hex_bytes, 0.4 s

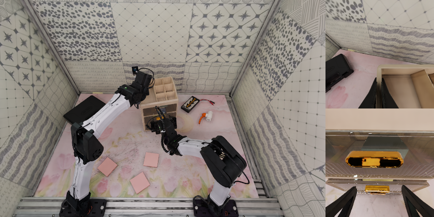R -1 734 526, -20 35 91, 98 -1 21, 92. L -133 600 645, -19 52 83, 98 1 22, 9. Camera 872, 1 77 64, 100 -1 0

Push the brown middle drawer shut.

7FD805802800800800019800800800800800800F66
